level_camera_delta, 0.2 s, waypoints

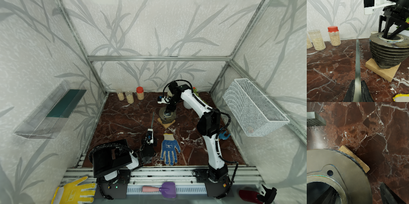R 112 667 487, -34 94 6, 17 -1 99, 65. L -17 680 298, 13 10 99, 99 1 -13, 8. Camera 798, 0 77 64, 100 0 0

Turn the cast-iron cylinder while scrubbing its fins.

R500502499499500500499 L500500500500500500492
